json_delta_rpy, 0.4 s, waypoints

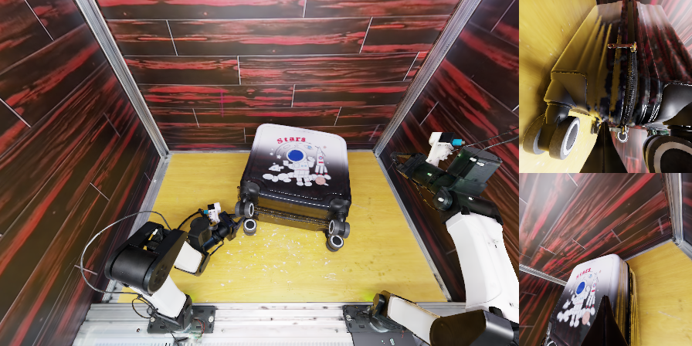R 380 -352 349, 93 25 -28, 2 -77 -63, 0. L 313 124 102, 68 -71 -17, 14 -10 98, 0. Camera -46 58 797, 63 0 -78, 0 -100 -1

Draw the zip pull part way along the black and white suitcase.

{"right": {"rotation": {"roll": 0.0, "pitch": 0.0, "yaw": 0.1}}, "left": {"position": {"x": 2.7, "y": -5.6, "z": 16.2}, "rotation": {"roll": -1.9, "pitch": -3.2, "yaw": 15.9}}}
